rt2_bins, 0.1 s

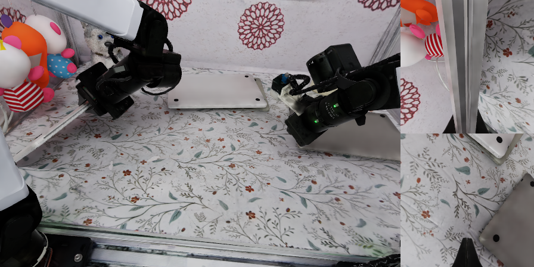R 306 -177 76, 57 16 -81, 60 -75 27, 0. L 264 287 135, 21 76 -61, -16 -59 -79, 15. Camera -149 22 431, 76 3 -65, 7 -100 4

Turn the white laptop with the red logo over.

0 128 128 128 128 128 128 255 127 126 123 126 129 129 175
